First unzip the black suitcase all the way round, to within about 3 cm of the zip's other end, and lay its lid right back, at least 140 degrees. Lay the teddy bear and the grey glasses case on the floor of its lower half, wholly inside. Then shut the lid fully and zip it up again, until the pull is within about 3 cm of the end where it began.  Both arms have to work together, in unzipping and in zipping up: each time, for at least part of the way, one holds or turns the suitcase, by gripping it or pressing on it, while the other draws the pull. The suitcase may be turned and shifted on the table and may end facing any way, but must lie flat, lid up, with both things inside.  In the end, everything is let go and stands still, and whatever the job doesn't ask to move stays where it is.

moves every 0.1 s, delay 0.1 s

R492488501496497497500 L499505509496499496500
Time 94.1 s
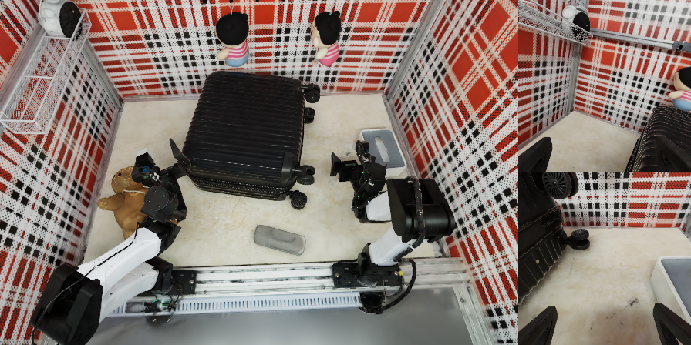C560 R570710389486526596599502514091 L427665366463485591592479534090

R484475502492494494500 L497509518492499491500
R482465504492492492500 L497510523490498489500
R476463503490491491500 L495511524489497487500
R474480496483491490500 L495517522487498487500
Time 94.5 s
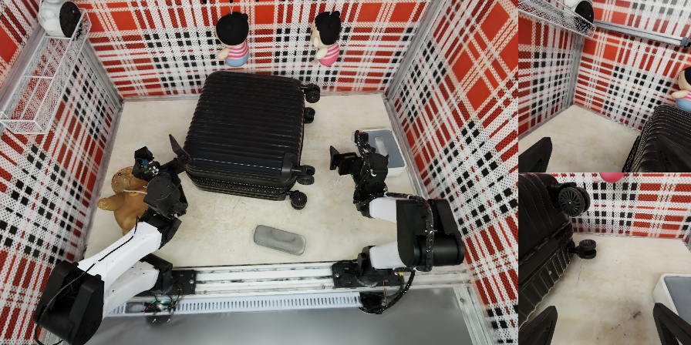C560 R567699391482526595598498519091 L426666370460492591589474537090

R472489491479491489500 L494519520487497487500
R482495491484495491500 L496515513490498490500
R483492487485495491500 L495516511490497490500
R481490483485495490500 L492516510489496489500
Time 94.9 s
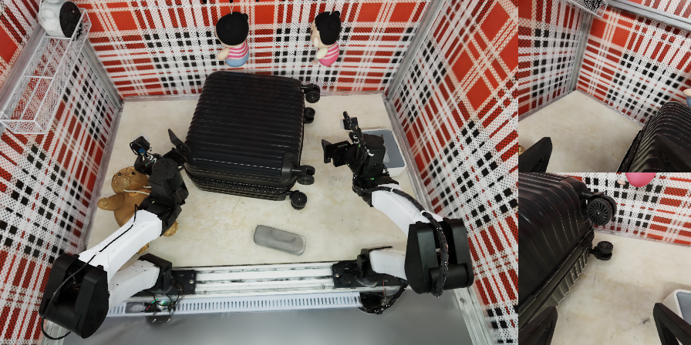C560 R558691391476540589596494529091 L424670375457506590584467543090

R476478482486493489500 L489514512489495487500
R474469479488491489500 L488515511489493486500
R476472475488491488500 L487518508488492485500
R479482472487492488500 L488518506488492487500
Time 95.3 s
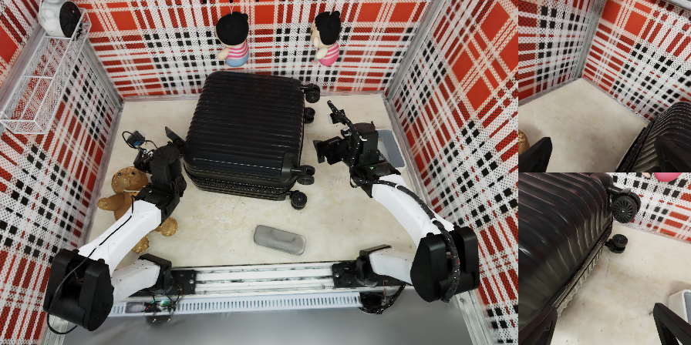C560 R549684387473552581592490538091 L421673379453519586577461550090

R479487468486491487500 L485518502488490486500
R480488465485491487500 L483518499488489485500
R484489469488492488500 L485516498489490487500
R484492467487491488500 L484516495489488487500
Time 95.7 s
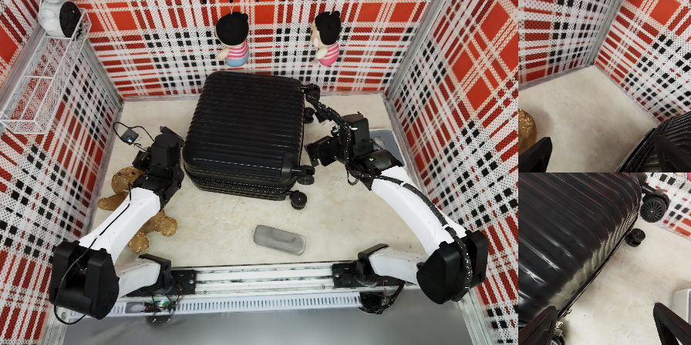C560 R540678378470563571586485549091 L417677381449533579566456561090

R483499465486490486500 L483517493488486486500
R487501471488491488500 L485514493490488489500
R486502469488490487500 L483513489490486488500
R486503466487489486500 L481514485489484487500
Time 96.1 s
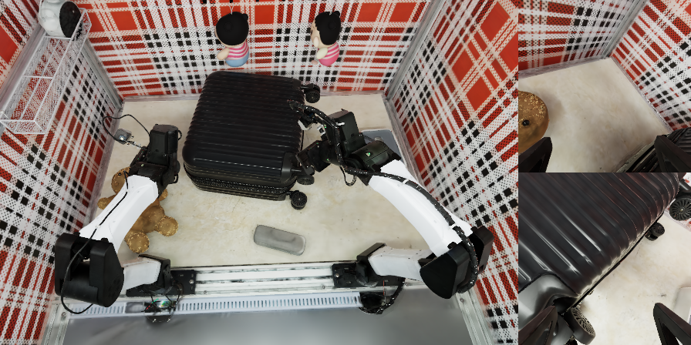C560 R534675369470574560578483560091 L413680380445546570552454572090

R489502472490491489500 L484510487491487490500
R488504470489490489500 L483509484491485490500
R488508467488489487500 L483511480490483490500
R490505474491491489500 L485508484491486492500
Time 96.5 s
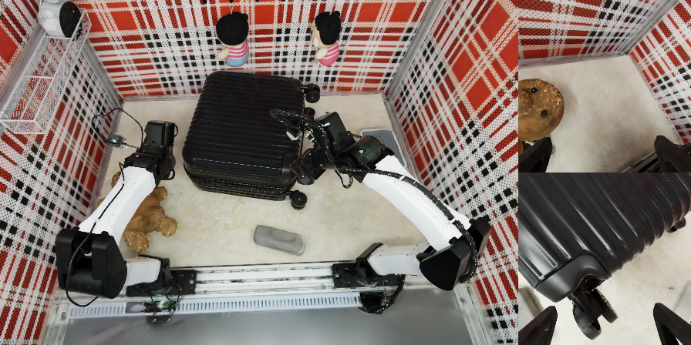C560 R529677360472583549569482570091 L408683378442556559537453580090

R487509471490490489500 L484507481491484492500
R489512469489490489500 L483507476490482491500
R490509475491491491500 L485505479491484493500
R489512473490491490500 L485504476491483493500
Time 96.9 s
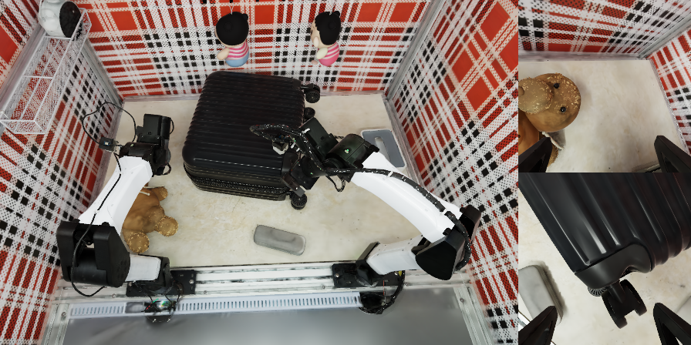C560 R523680352476590537558483580091 L404684374439564547520455587090

R489515470489491490500 L485504472490482493500
R488513472490491491500 L486503475490484494500
R489517470489492491500 L486501473490483494500
R490519469488492491500 L486501470490482495500
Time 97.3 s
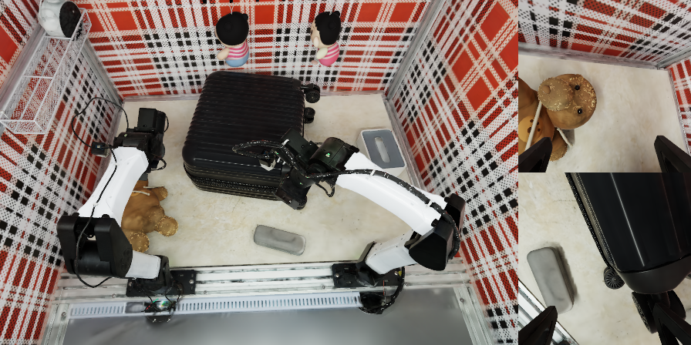C560 R519685344482595526547485587091 L400684370438570534503458591090

R490517470489493492500 L487500471490483495500
R490520468488493491500 L487499469490482496500
R491522466487493491500 L488498467489481496500
R492523466487493491500 L489498468489482496500
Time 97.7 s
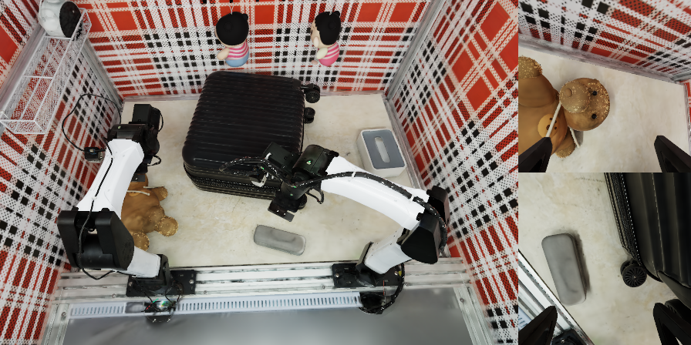C560 R515692336489598516538490592091 L397683365437575521486462591090

R495528467487494490500 L489497467488481497500
R498533467488495490500 L490497465488481497500
R501537467488495489500 L490497465487482497500
R502541476491497492500 L491506469485484497500
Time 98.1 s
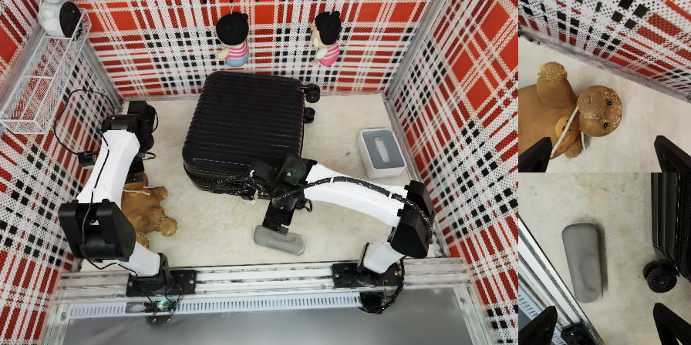C560 R512700327497600505529496596091 L394682359438578507469467589090

R502541486494500496500 L492514473483487496500
R502539493497501499500 L494519478482489496500
R499532496 L495516481484491496500
R497519498 L496514482485493496500
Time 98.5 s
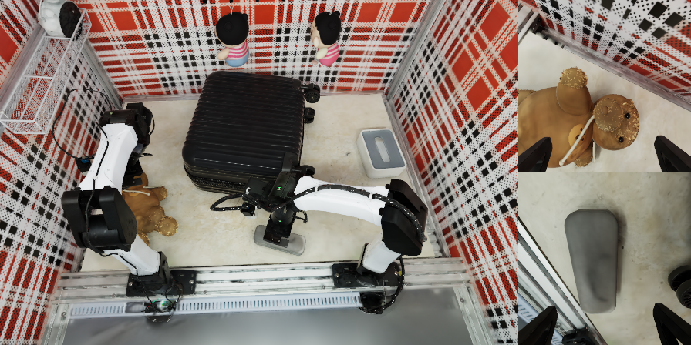C560 R514713322503600500527499596091 L392687356441580491457478587090

R497509498 L497513483487495496500
R499503497 L497512484487495496500
R502502495 L497511484487496496500
R504502495497501498500 L498511484487497496500
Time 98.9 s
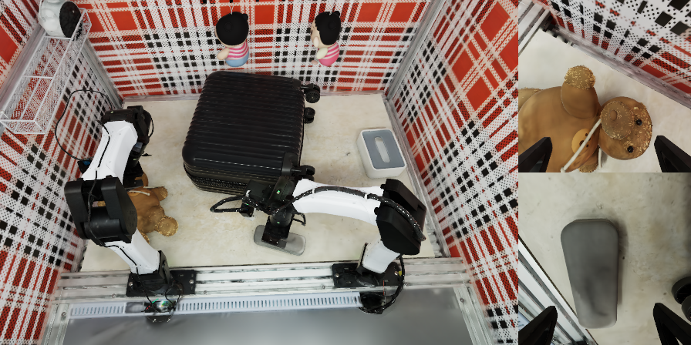C560 R512716323500600501527499596091 L391692355445582483452485586090

R504503494497501497500 L498508484488497497500
R505502495497501497500 L498508484488497497500
R505502495498500497500 L498508484488497497500
R504501496 L498508484488497497500
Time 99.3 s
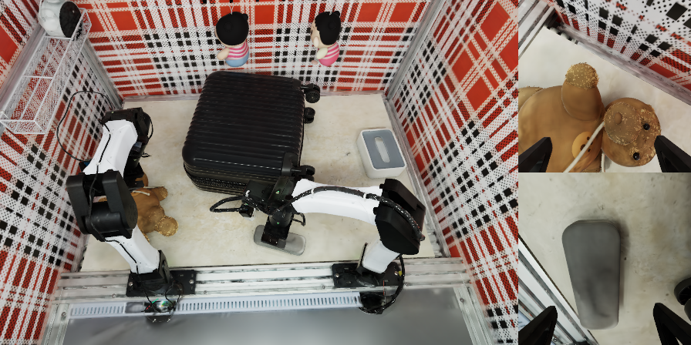C560 R512717323501600500528500596091 L390696355448583479450490586090

R502500498 L499505484489498498500
R501500499 L499501484490499498500
L499499484491499499500
L499499485491499499500
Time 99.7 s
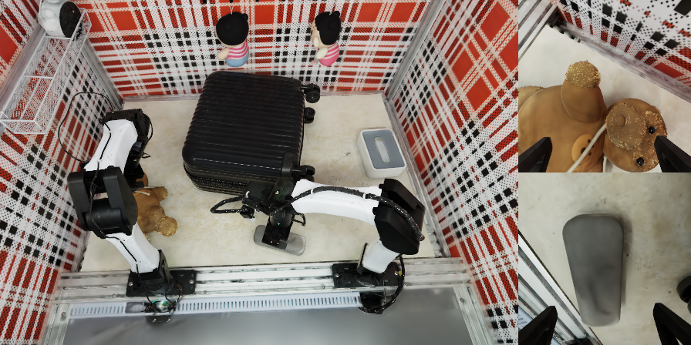C560 R513717322502600499528500596091 L390697354449583477449493585090

L499499485491499499500
L499499485491499499500
L499499485491499499500
L500498488493500499500
L500498492495500500500
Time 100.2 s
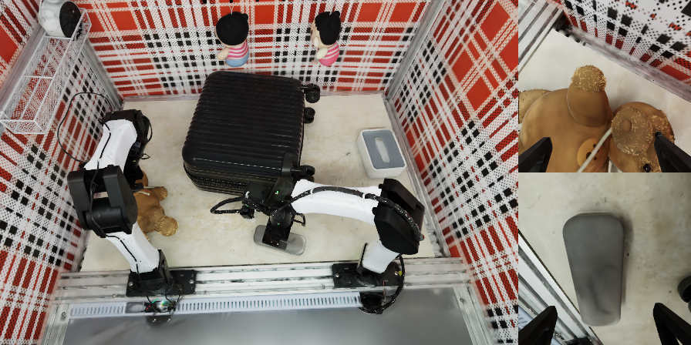C560 R513717322503600499528500596091 L390698352450582472448497585090

L501498495
L500499498
hold
hold
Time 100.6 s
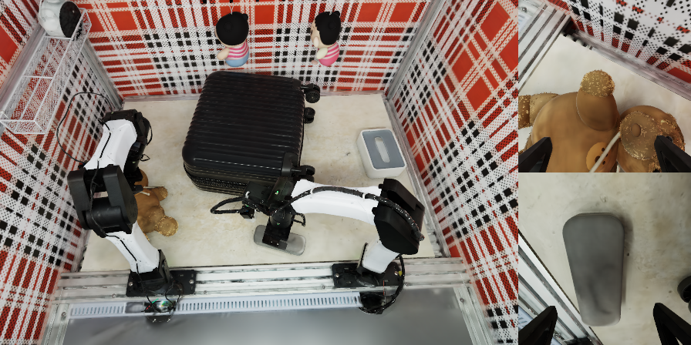C560 R513717322503600499528500596091 L390697350450581469448500585090

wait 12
R501507497500499500500 L496504498
R502512496 L494508495
R503516494500498500500 L493511492501499500500
R505518494 L492511489
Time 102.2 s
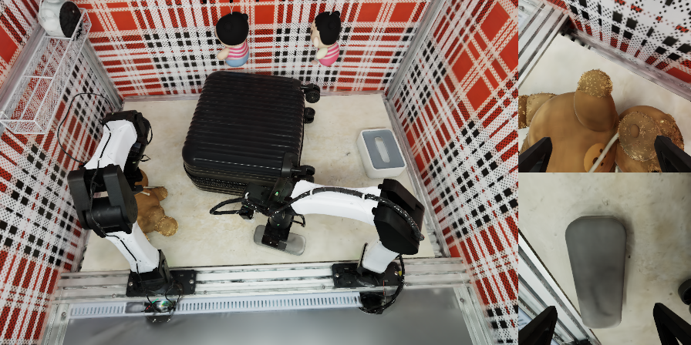C560 R513718321502600499527500596091 L390699350450581469448500585090

R504516495499498500500 L492507491
R503514496 L493504492
R503514496500498500500 L494502492
R503514495 L494502492
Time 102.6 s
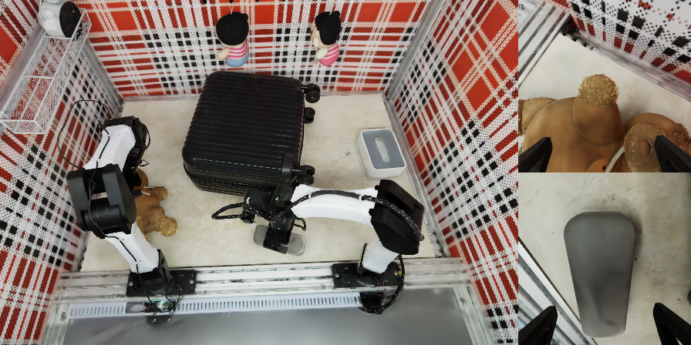C560 R513721320502600499526500597091 L388702348451581468447501585090

R503513495499497500500 L494502492
R504511497 L496501493
R504508498 L497499494
R504506498 L498498495
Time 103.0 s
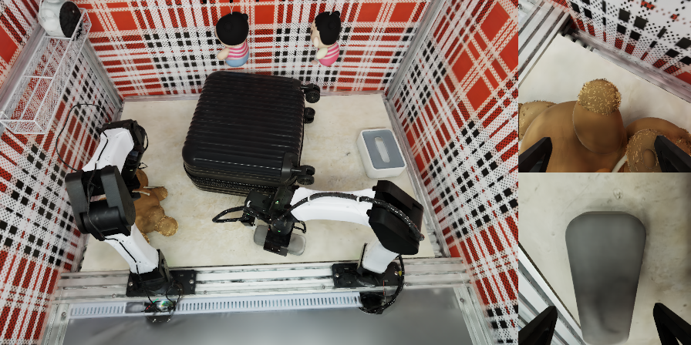C560 R513723319502600499525500597091 L387704347451581468447501585090

R504505498 L498497495
R504506498 L498497494
R505505498 L498497494
R504504498 L499497495
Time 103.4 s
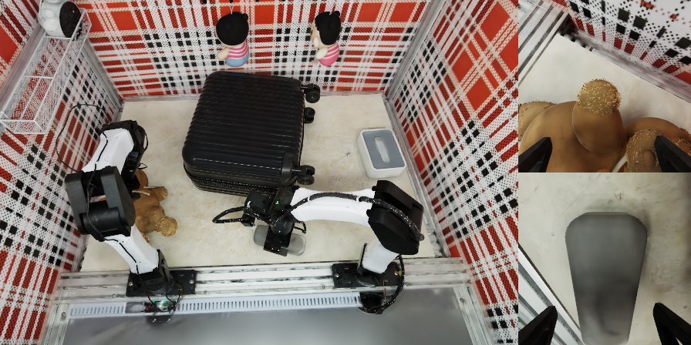C560 R514724319502600499524500597091 L386704347451581469447500585090

R503503498 L499499497
hold
hold
hold
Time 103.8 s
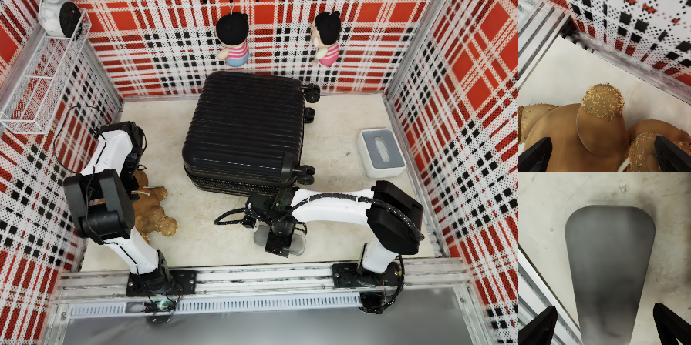C560 R515725319502600498523501597091 L386703346451581469447500585090

R499502500
R500505500
R500507500
R500509500
R499509501
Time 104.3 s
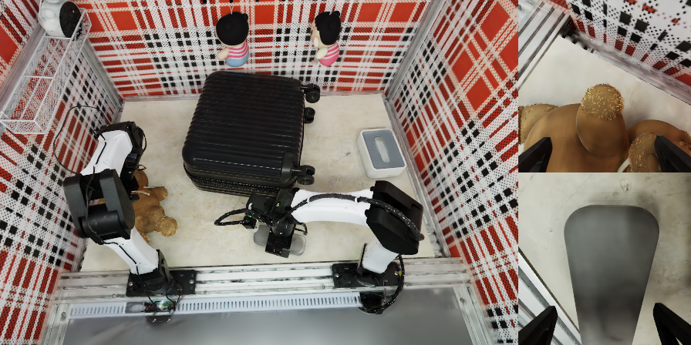C560 R515726319502600498523501597091 L386703346451581470447500585090

R499509501
R499509501
R499509500
R499509500
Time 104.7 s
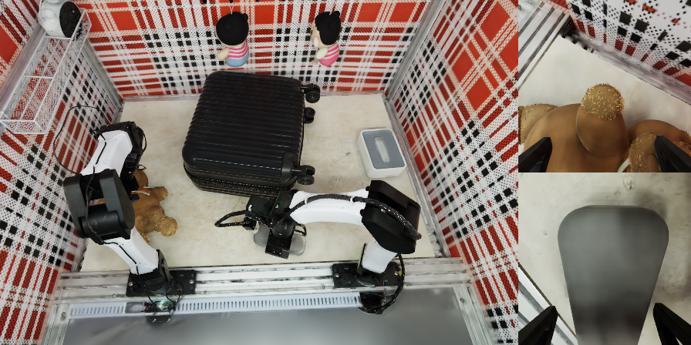C560 R515729319502600498523501597091 L386703346451581470447500585090

R499509501
R499509501
R499508501
R499509501
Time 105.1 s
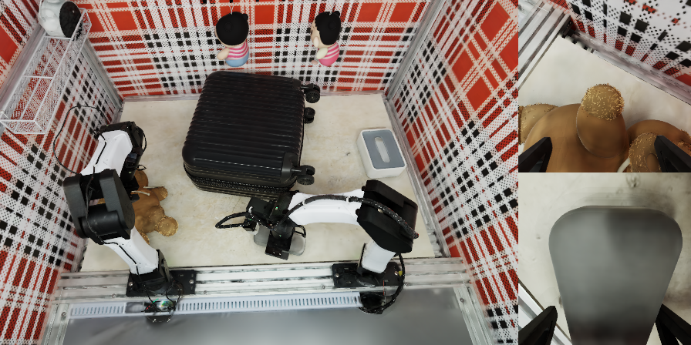C560 R515732319502600498523501597091 L386703346451581470447500585090

R499509501
R499509500
R499509500
R499510500
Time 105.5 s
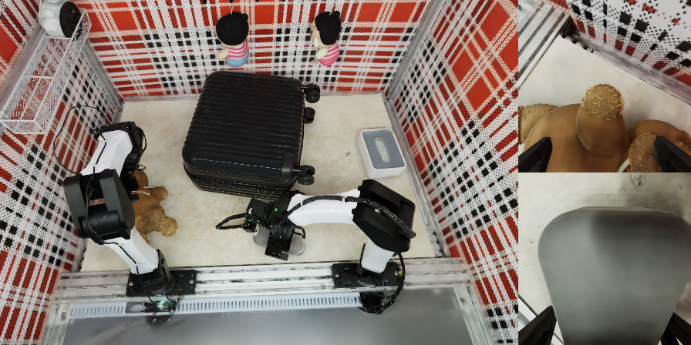C560 R515734319502600498523501597091 L386703346451581470447500585090

R500500500
hold
R500499500
hold
R500497500
R500494500
R500495500
R500495500
R499495501
R499495501
R499495501
R499495500
R499495500
R499495501
R498495501
R497495502
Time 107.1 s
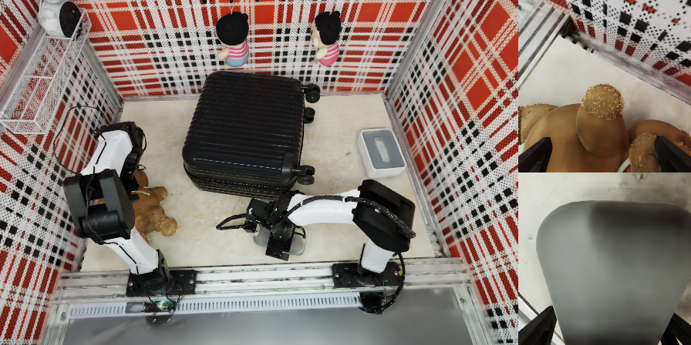C560 R515733318503600498523501597091 L386703346451581470447500585090

R497496501
R498498501
hold
hold
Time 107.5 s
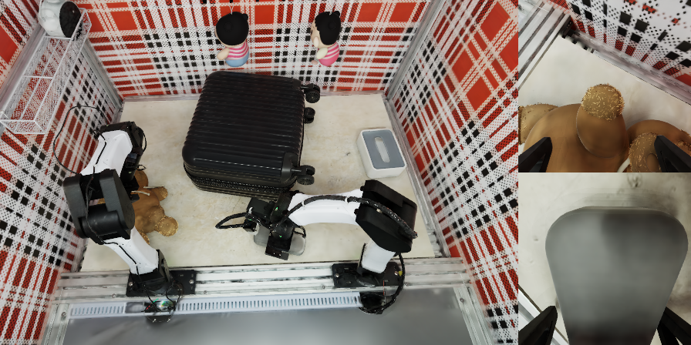C560 R515732319502600498523501597091 L386703346451581469447500585090

hold
L497503499
L495506497
L494508496
L495505499
L495503501
L495503501
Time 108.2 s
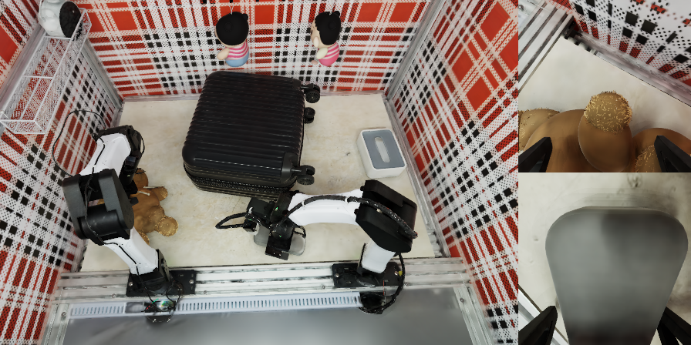C560 R515732319502600498523501597091 L385706344451581468446501584090

L495505499
L494505499
L496503501
L497502502
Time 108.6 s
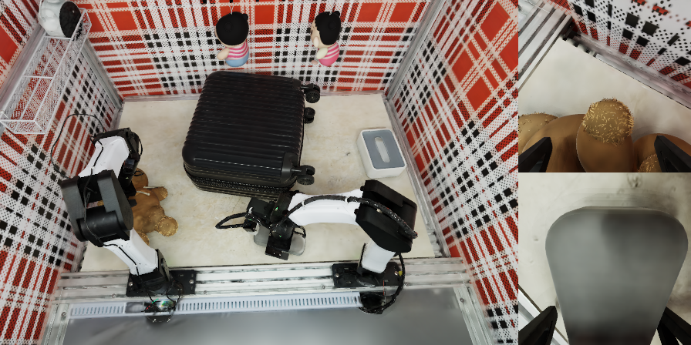C560 R515732319502600498523501597091 L383707343451581468446500584090

L499501503
L500500503
L500500502
L500500502
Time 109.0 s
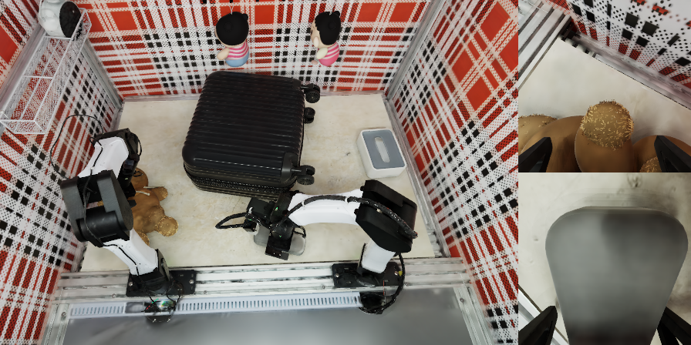C560 R515732319502600498523501597091 L383707343451581468446500584090

L500500502
L500500502
hold
hold
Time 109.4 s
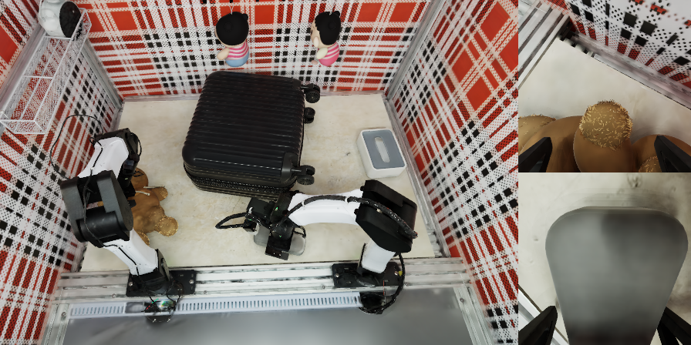C560 R515732319502600498523501597091 L383707343451581469447500585090

R500500500500500500494 L500500501500500500494
R500500500500500500494 L500500501500500500494
R500500500500500500488 L500500500500500500488
R500500500500500500488 L501500499500500500488
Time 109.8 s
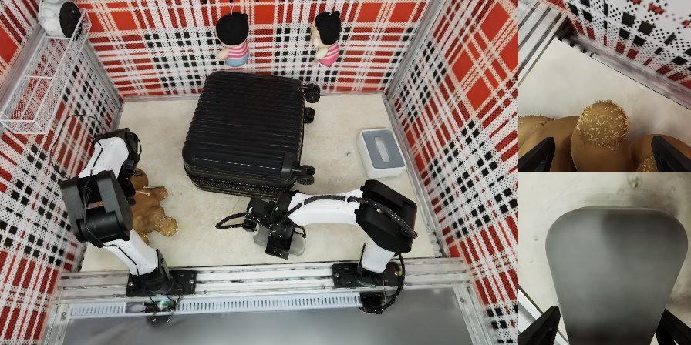C560 R515732319502600498523501597084 L382707343450581470447499585083

R500500500500500500488 L501500499499500500488
R500500500500500500488 L501500499499500500488
R500500500500500500488 L501500499499500500488
R500500500500500500488 L501500499499500500488
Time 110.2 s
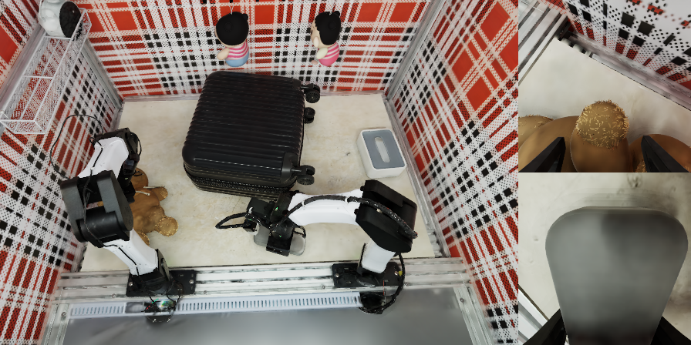C560 R515732319502600498523501597066 L382707343450581470447499585064

R500500500500500500488 L501500499499500500488
R500500500500500500488 L501500499499500500488
R500500500500500500494 L500500499500499500488
R500500500500500500494 L500500500500499500488
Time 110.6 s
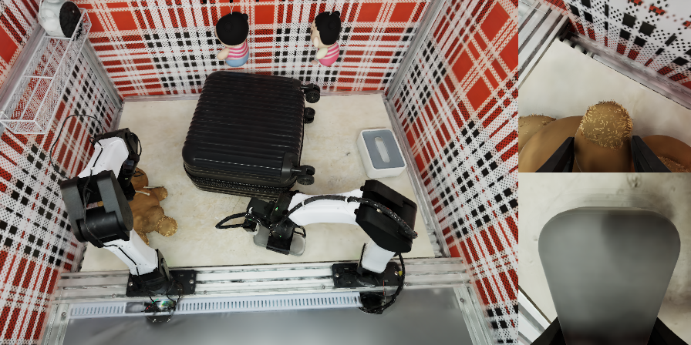C560 R515732319502600499523501597060 L383707343450581469447500585047

R500500500500500500494 L500500501500499500488
R500500500500500500504 L500500501500500500488
L500500501500500500488
L500500501500499500494
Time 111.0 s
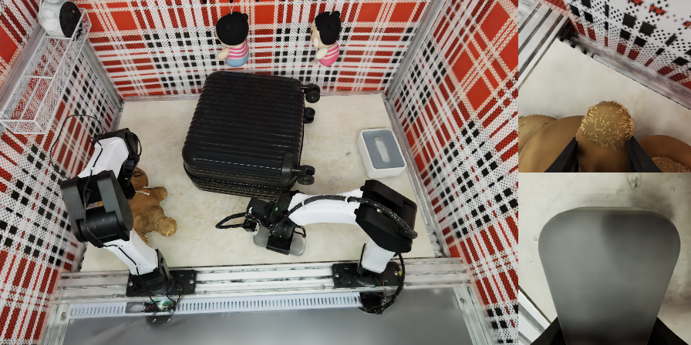C560 R515732319502600499523501597060 L383707343450581469447500585039

L500500501500500500494
L500500500500499500494
L500500501500500500504
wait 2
R509486504500498500500 L489491501
R518472508500497499500 L478481501
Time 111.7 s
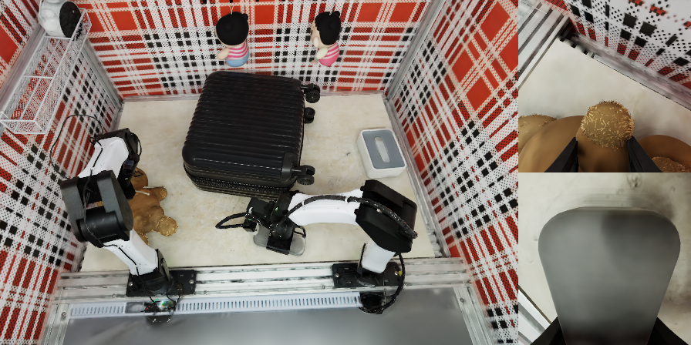C560 R515732319502600498523501597060 L383707343450581469447500585039

R530471511501494500500 L471479502
R539476511501491500500 L469482500
R546487508500489499500 L473488499496504499500
R553499502499487496500 L477496500496505499500
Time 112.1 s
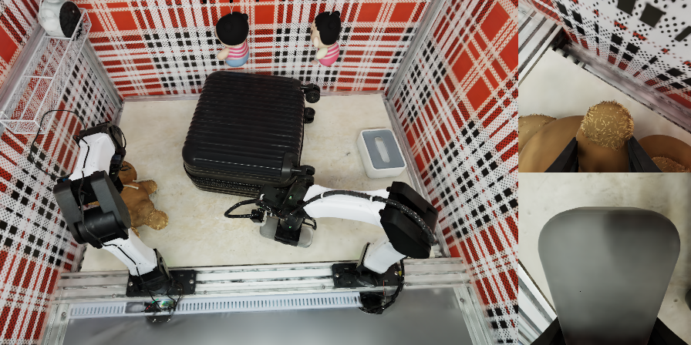C560 R521724323498600500521500598060 L375702344451582471444496583039

R553503498498486495500 L480501501496505500500
R550503497499485497500 L481504503497505501500
R548503494499485498500 L485507505499504501500
R546505491499485498500 L488509505500503502500
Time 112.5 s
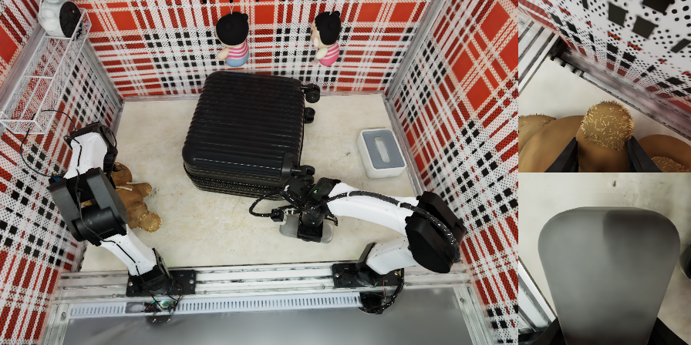C560 R537723325500600500514500599060 L370703344453582468446501584039

R542506489499485497500 L491509504501503502500
R533507490499487497500 L493509502500502502500
R527510490499488497500 L494508499
R522512491498490497500 L494505498
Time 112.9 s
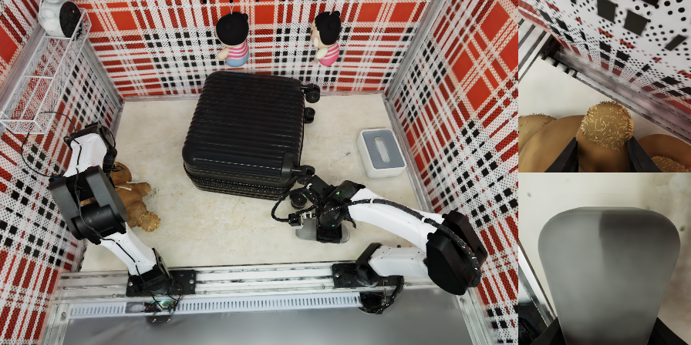C560 R548724324500600500504500600060 L369705345452582470446499584039

R520513492498492498500 L495503497
R515511494499493498500 L495503497
R509511495500494499500 L495503497
R505512496500495499500 L496503497
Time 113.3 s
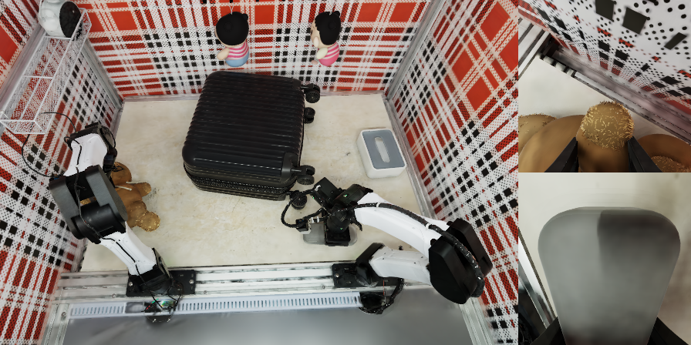C560 R553726322501600498499502600060 L368706346452582470446499584039

R504513498500497499500 L496502497
R503513499 L497500498
R503513499 L498499500
R503512498
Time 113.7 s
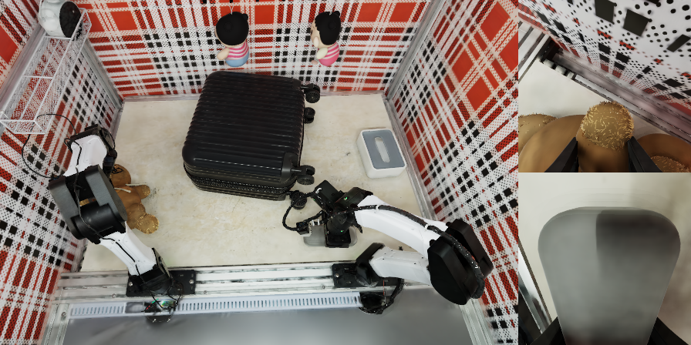C560 R554729322501600499497501600060 L367706345451582469447500585039

R503510498
R504507498
R504506498
R504506497
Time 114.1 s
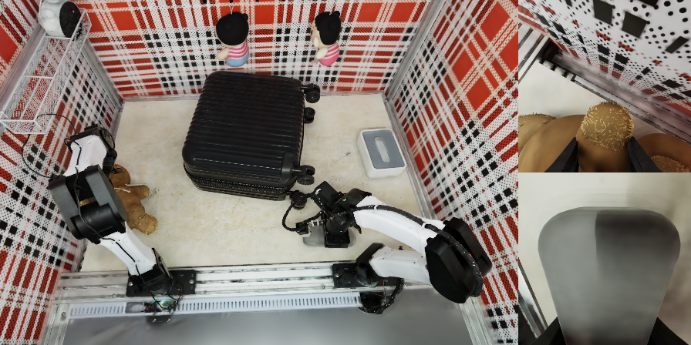C560 R553730322500600500497500600060 L367706345450581469448500585039

R505506496
R504505496
R503502498
hold
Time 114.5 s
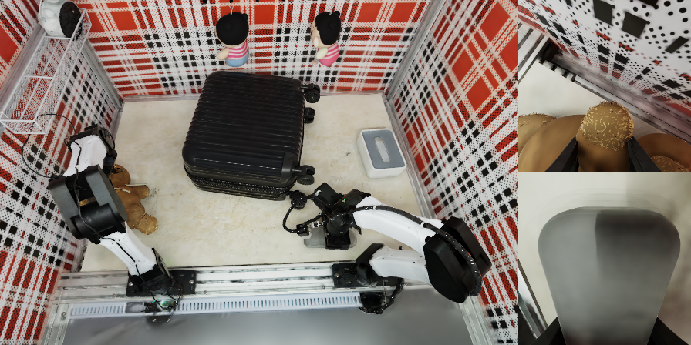C560 R554731321501600498496502600060 L367706345450581469448500585039

hold
hold
R500500500500500500522 L500500500500500500540
R500500500500500500522 L500500500500500500540
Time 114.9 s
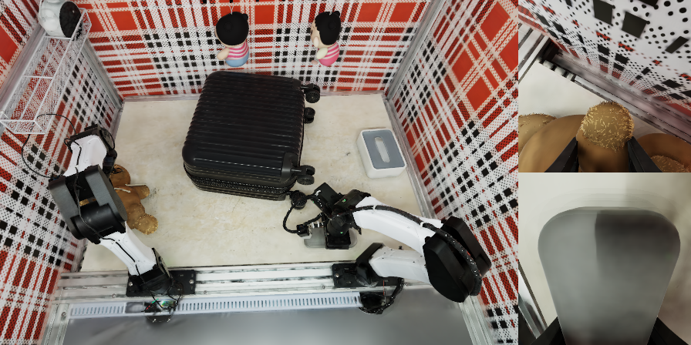C560 R555732321502600499496502600063 L367706345450581469448500585047

R500500500500500500514 L501500500500500500535
L501500500501500500512
L501500500501500500506
hold
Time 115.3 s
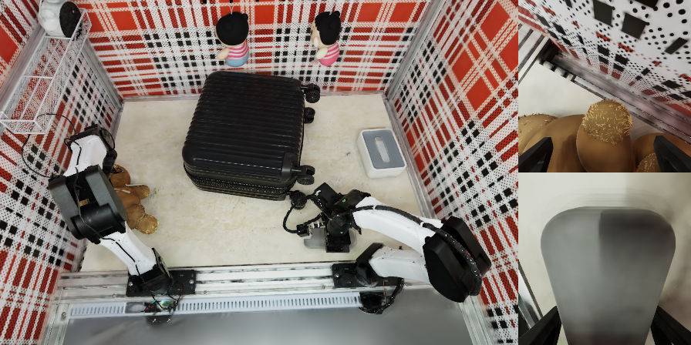C560 R555732321502600499496502600081 L367706345450581469448500585089

hold
hold
hold
hold
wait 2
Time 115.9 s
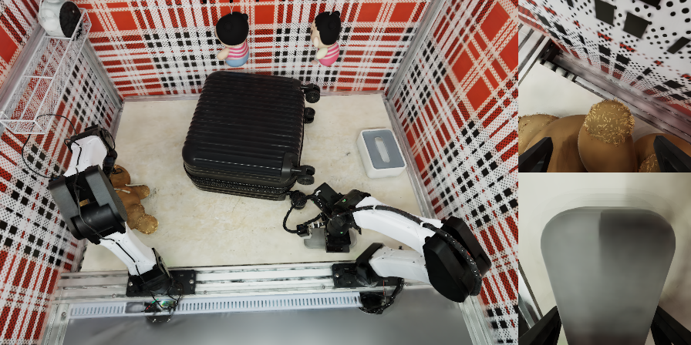C560 R555732321502600499496502600081 L367706345450581469448500585089

hold
hold
hold
R499477501 L511480507
R498455502 L522459514
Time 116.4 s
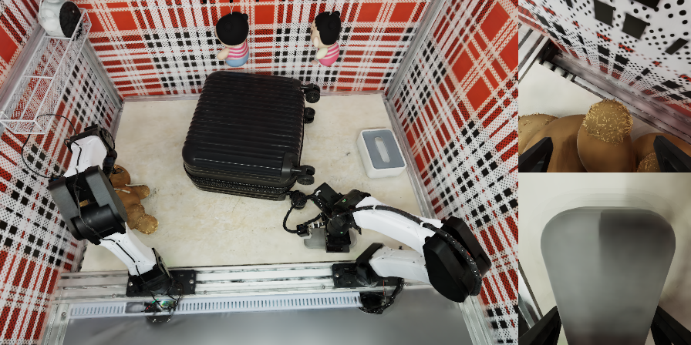C560 R555731321502600498496502600081 L367706345450581470447499585089

R497440509502502505500 L524437514505500503489
R500439511504505508500 L524428508509500506489
R504456510502506511489 L520438491506502505488
R501469510501505513489 L517445484504506504494
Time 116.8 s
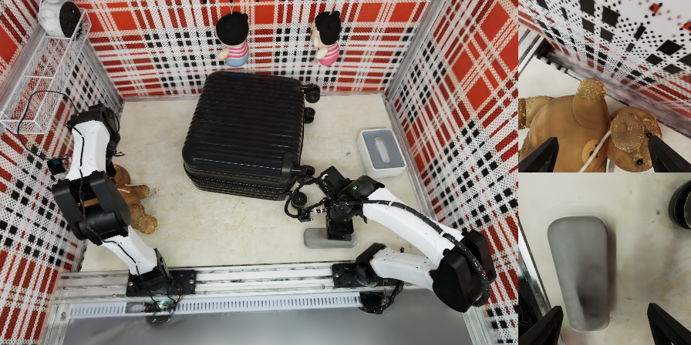C560 R553715328496600505501495600078 L374688352445581480451488586077

R497479511501504513494 L512458485502507503500
R491479520504503516492 L512466488499513502500
R487475530507503519492 L512470491498519501500
R486477528507502517495 L509477494497518501500
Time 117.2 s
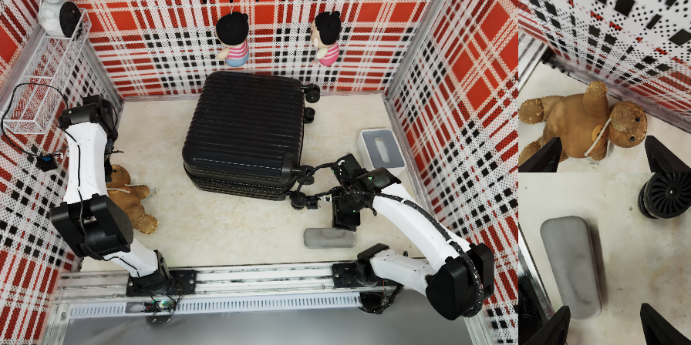C560 R555709332486599507510495599065 L378675348442580489458481589073

R483478533508501518491 L509479494497519500500
R482480537508501519491 L510483496495520499500
R482480538508501519495 L510486498495519499500
R482480544509501520491 L512487500496520498500
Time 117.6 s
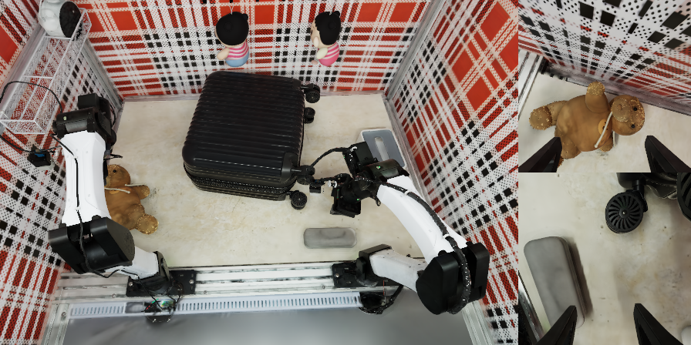C560 R553705341473595512517492598055 L381667346439579499474481595073

R480480547509500521491 L512487501496520498500
R481480549509501521495 L513488502497521498500
R481482551509500521491 L513488504497521498500
R481483552509500521491 L512489506498521498500
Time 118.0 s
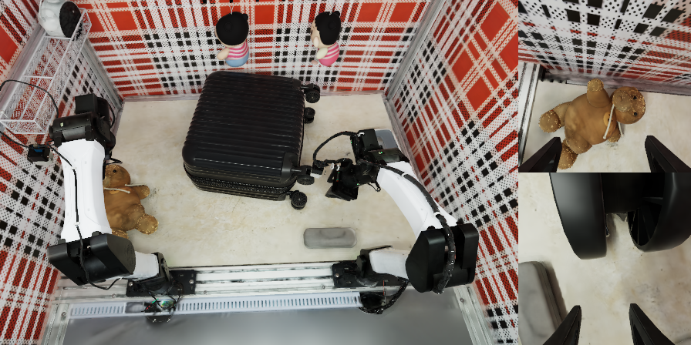C560 R550704354459590517523493597045 L384664345440580507491484598073

R481484554509500522495 L512489508498521498500
R484485540508499517500 L509492509499516498500
R484486540508499518491 L510492510500517498500
R484487542508499519491 L510491512501518498500
